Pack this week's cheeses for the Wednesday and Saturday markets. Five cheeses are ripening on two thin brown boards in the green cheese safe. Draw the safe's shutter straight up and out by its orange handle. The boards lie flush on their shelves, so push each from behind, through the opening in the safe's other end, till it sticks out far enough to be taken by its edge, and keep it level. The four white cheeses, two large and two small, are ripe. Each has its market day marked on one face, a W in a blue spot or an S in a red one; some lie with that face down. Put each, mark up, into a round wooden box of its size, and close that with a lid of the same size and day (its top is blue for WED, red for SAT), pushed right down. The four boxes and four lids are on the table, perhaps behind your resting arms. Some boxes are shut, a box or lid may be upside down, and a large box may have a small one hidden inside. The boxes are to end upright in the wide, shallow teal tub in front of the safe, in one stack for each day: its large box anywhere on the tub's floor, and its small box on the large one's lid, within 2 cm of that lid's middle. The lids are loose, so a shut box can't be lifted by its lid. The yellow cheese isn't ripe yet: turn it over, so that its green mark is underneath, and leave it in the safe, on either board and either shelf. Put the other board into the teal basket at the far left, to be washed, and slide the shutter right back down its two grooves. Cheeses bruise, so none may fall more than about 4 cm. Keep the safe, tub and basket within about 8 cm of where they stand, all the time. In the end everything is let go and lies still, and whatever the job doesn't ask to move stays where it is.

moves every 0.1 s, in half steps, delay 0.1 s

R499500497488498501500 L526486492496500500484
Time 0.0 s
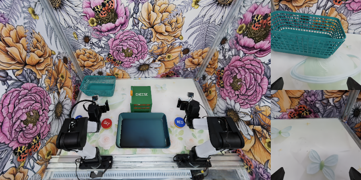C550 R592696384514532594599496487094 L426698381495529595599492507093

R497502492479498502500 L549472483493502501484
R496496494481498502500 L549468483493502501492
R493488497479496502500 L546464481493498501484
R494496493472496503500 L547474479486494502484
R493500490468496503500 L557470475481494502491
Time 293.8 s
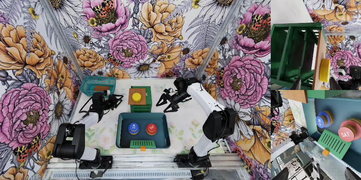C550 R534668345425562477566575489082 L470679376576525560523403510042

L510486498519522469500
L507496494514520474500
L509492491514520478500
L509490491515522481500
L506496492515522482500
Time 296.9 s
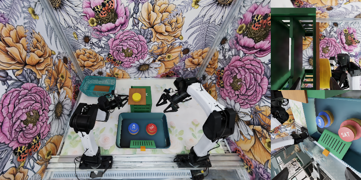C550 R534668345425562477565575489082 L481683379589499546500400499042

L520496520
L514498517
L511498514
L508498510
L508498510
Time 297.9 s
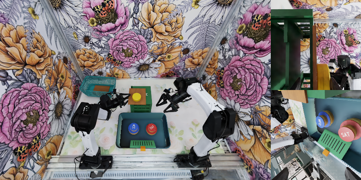C550 R534668345425562477565575489082 L484682382589499546500400499042

hold
hold
hold
L501500498500502500460
L500500500500502500460
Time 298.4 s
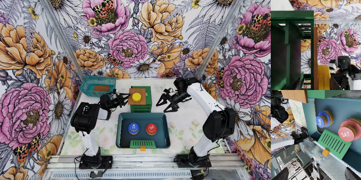C550 R534668345425562477565575489082 L484682382588500547500400499042

L501500498500502500481
L502504496
L501504498
L501504498
L501504498
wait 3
L498492499
L496480498
L478464499
L461446498
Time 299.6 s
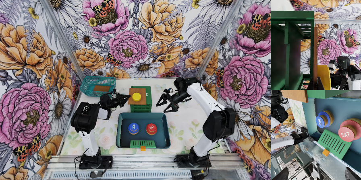C550 R534668345425562477565575489082 L484682382589500547500400500004

L436448500
L416450506505498498496
L435454503510500498496
L436454502512502497496
L432456500514504498496
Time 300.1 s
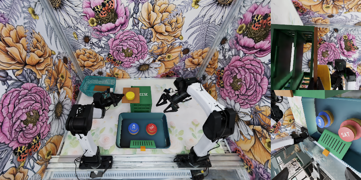C550 R534668345425562477565575489082 L472681384587503549500400505004

L441454500514504498496
L432458504513502499496
L430464504512504499496
L445468501512506499496
L434482505509504500496
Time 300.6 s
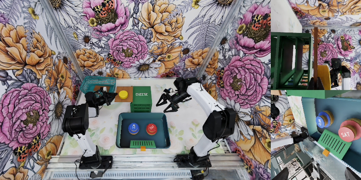C550 R534668345425562477565575489082 L458679385587501549500400503004

L432492504509506500496
L446488502509506500496
L463508505511508500496
L486522502511512500496
L497526503512512503496
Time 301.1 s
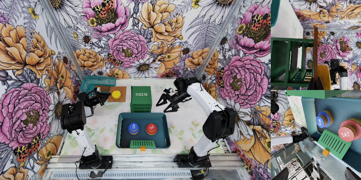C550 R534668345425562477565575489082 L447683387587500549498400504004

L502522501510510502496
L504508502514510502496
L504502506518508504496
L502504505514506502496
L504492502514506504496
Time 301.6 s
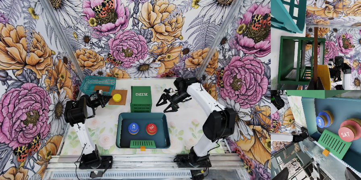C550 R534668345425562477565575489082 L447692388590500544498400505005

L508482501514504504496
L514478502512504503496
L518480504510504502496
L518482504510504502496
L517484506510502502496
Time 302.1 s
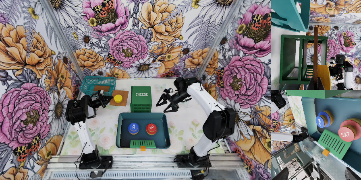C550 R534668345425562477565575489082 L450694388591500541498400504005

L510484507510500502496
L506484507510498502496
L501484507510498502496
L499484508508498501496
L499484508508498501496
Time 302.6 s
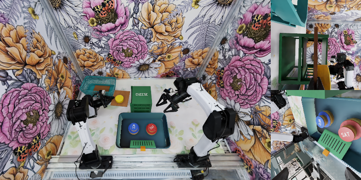C550 R534668345425562477565575489082 L452694387592500539499400503005

L499484508508498501496
L499484506508498501496
L498486505506498501496
L498490504
L499492502
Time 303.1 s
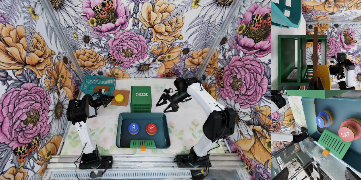C550 R534668345425562477565575489082 L452693388592499540499400500005

hold
hold
hold
hold
L507498499500498500496
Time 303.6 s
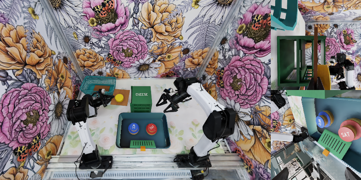C550 R534668345425562477565575489082 L451692388592499540499400499005

L514496498500496500496
L519496498
L520494494499494502496
L520492496
L518488495
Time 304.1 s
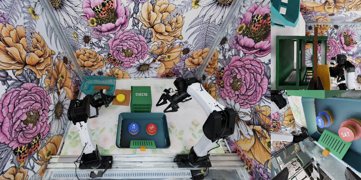C550 R534668345425562477565575489082 L455693388591499541499400501005

L512490497
L504494495
L501494503
L499494506
L500492511
